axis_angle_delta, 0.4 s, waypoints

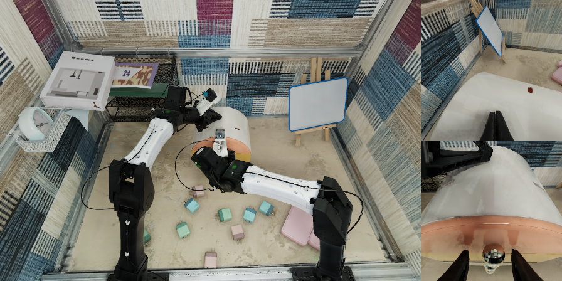R 386 22 208, 90 -9 -44, -9 -100 2, 50. L 500 26 268, 29 -88 -36, -95 -29 -6, 0. Camera -117 74 885, 63 -2 -77, -3 -100 0

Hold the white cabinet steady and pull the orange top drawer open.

right position: -0.1 -0.2 -0.1; rotation: -0.99 -0.01 -0.14 0.1; gripper: 4.9
left position: -0.7 0.0 -1.9; rotation: 0.42 0.90 0.10 5.1
